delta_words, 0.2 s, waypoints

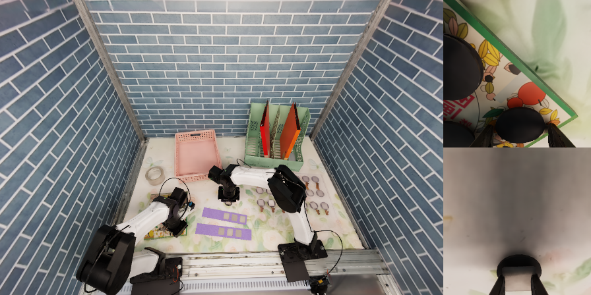R 44 869 406, 2 100 -1, 100 -2 -6, 24. L -197 868 268, 0 100 -2, 78 -1 -62, 49. Camera 891, 1 75 66, 100 -1 0

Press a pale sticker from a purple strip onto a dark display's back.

R left 2 down 2 away 3 tipleft 1 close 5 L down 1 tipaway 0 open 1
